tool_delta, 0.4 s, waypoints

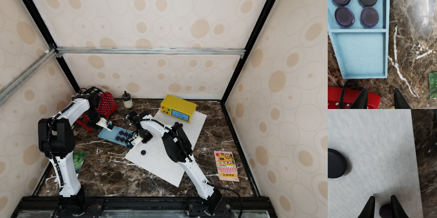R -105 822 470, 0 100 7, -70 -5 72, 25. L -377 750 506, 0 100 -2, -32 -2 -95, 36. Camera 845, 1 74 67, 100 -2 0

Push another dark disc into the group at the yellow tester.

R494510502499500500501 L500500500500500500501
